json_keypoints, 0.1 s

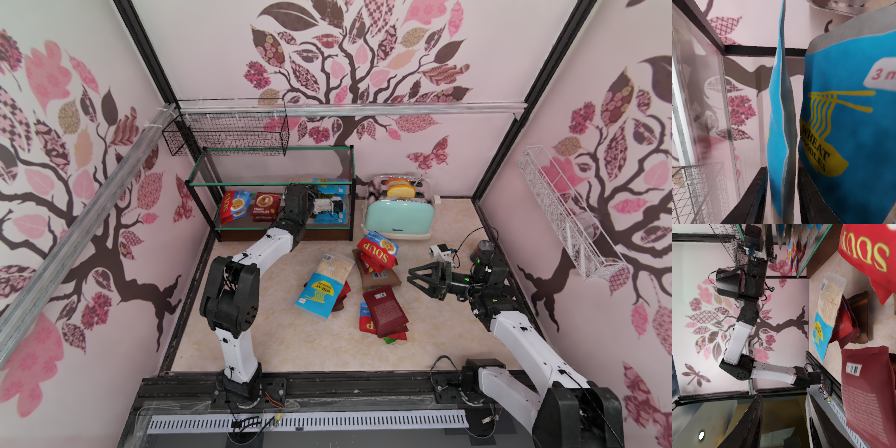R 231 -147 229, 27 96 -9, -3 -9 -100, 36. L 551 129 245, 94 -24 -25, -25 3 -97, 24. Camera -123 61 883, 64 0 -77, -2 -100 -1
{"right": {"points": [198.9, -261.8, 240.3, 232.1, -144.4, 257.6, 230.5, -149.2, 201.4]}, "left": {"points": [438.8, 157.5, 275.4, 545.8, 129.8, 223.9, 556.9, 128.3, 266.8]}}

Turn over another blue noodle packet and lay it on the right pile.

{"right": {"points": [198.9, -261.8, 240.3, 232.1, -144.3, 257.5, 230.5, -149.2, 201.3]}, "left": {"points": [435.3, 157.7, 272.7, 541.2, 129.5, 216.6, 554.8, 127.9, 270.6]}}
